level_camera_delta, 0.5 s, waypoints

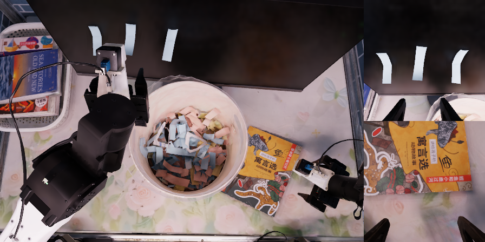R 353 856 47, -35 91 21, 47 -2 88, 89. L -103 517 223, 8 42 90, 100 -2 -8, 44. Camera 938, 0 97 25, 100 0 0

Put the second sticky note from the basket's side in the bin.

R498511493497494502501 L498498499500499503501
